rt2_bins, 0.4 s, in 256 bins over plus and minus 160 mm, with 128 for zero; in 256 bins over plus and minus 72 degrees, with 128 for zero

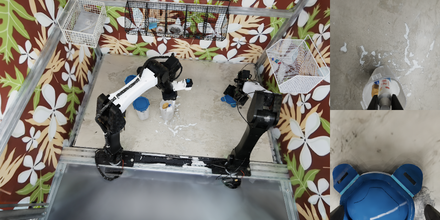R 430 -361 21, 28 -10 -95, -55 -83 -7, 93. L 287 21 205, 6 -37 -93, -98 -22 3, 16. Camera -178 43 944, 47 2 -88, 7 -100 2

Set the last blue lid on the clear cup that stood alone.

0 130 130 125 125 130 128 0 129 131 98 128 127 127 220
